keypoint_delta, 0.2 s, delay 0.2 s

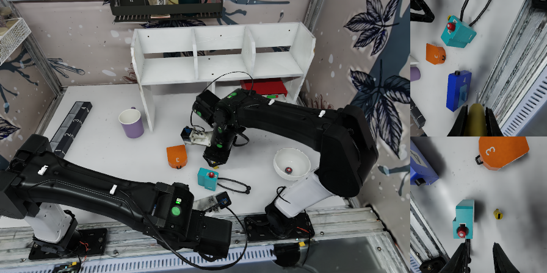R 24 591 413, -17 98 7, 28 -1 96, 31. L -54 574 236, 2 85 53, 42 48 -77, 19. Camera 712, 0 76 65, 100 1 0

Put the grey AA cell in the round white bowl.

R497507480503501492507503500 L500500500492491515508509486
